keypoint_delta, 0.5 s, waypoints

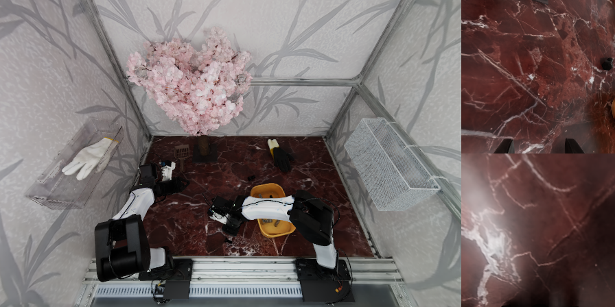R 8 865 279, -13 99 5, 39 1 92, 39. L -207 757 440, 54 65 54, 80 -59 -9, 33. Camera 880, 1 77 63, 100 -1 0

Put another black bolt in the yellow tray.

R500500500515500536485500464 L500500500504497499497503500
